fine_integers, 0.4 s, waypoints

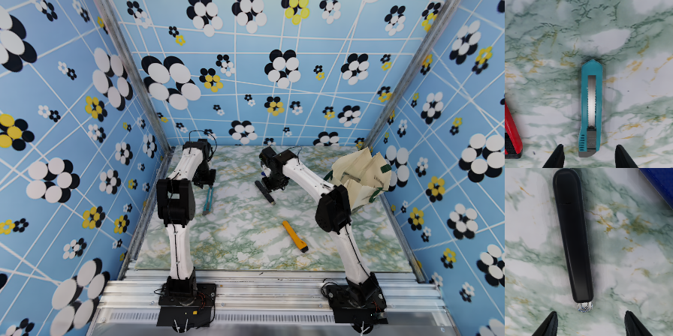R 417 -18 81, 15 7 -99, 44 -90 0, 51. L 424 288 88, -1 0 -100, -1 -100 0, 39. Camera -120 71 885, 64 0 -77, 1 -100 0
41726,-1803,8142,-30175,-7048,-2463,5110,42365,28790,8850,-31409,108,127,3932

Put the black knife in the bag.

42451,25,7585,-29625,-8100,-2993,5170,42357,28785,8868,-31409,107,119,4034
